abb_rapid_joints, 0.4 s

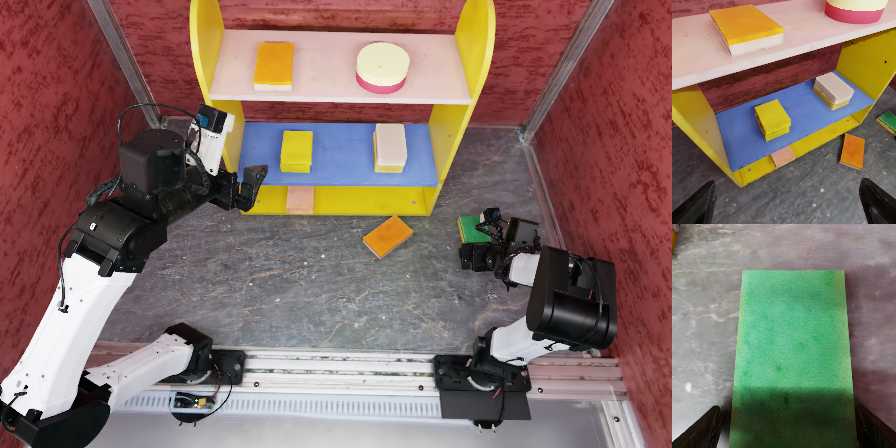R joints -16 85 23 8 -14 -16, 300 -352 14, 60 6 -79, 9 -100 0, 85. L joints -25 53 78 -49 1 0, 250 182 400, 82 -40 -41, -44 -90 -1, 91. Camera -191 22 923, 53 -1 -85, 2 -100 2
T_ROB_R: MoveAbsJ [-15.8,84.8,22.9,7.8,-13.8,-16.0], vmax, fine, tool0;
T_ROB_R: g_MoveTo 84.9;
T_ROB_L: MoveAbsJ [-25.0,52.7,77.7,-48.5,0.6,0.3], vmax, fine, tool0;
T_ROB_L: g_MoveTo 90.8;

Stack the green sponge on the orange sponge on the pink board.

T_ROB_R: MoveAbsJ [-15.6,86.0,23.1,10.4,-14.1,-14.9], vmax, fine, tool0;
T_ROB_R: g_MoveTo 84.5;
T_ROB_L: g_MoveTo 91.4;
